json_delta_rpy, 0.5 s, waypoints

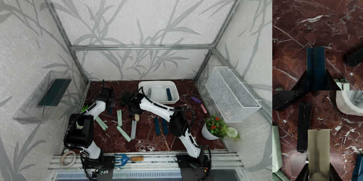R 319 61 108, 31 0 -95, 11 -99 4, 30. L 407 281 94, 56 11 -82, 17 -99 -1, 29. Camera -121 61 882, 64 0 -77, -1 -100 -1

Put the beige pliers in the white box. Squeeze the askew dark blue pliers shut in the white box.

{"right": {"position": {"x": 44.3, "y": -58.5, "z": 21.4}, "rotation": {"roll": 2.1, "pitch": -0.8, "yaw": -1.1}, "grip": 0.28}, "left": {"position": {"x": 30.5, "y": -70.1, "z": 20.2}, "rotation": {"roll": -0.1, "pitch": -2.9, "yaw": -4.3}, "grip": 0.28}}
